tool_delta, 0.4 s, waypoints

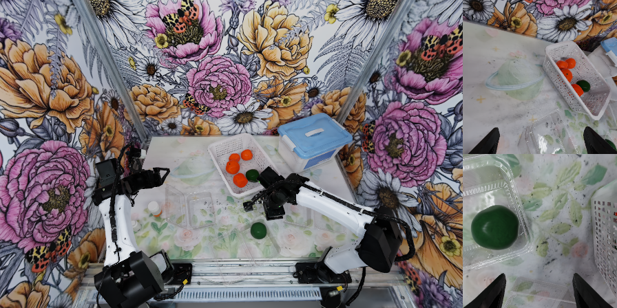R 148 764 346, -18 98 13, -18 -16 97, 68. L -279 635 437, 43 51 75, 87 -44 -20, 86. Camera 886, 1 77 64, 100 -1 0

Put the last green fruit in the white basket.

R507457500507511490501 L500500500500500500501
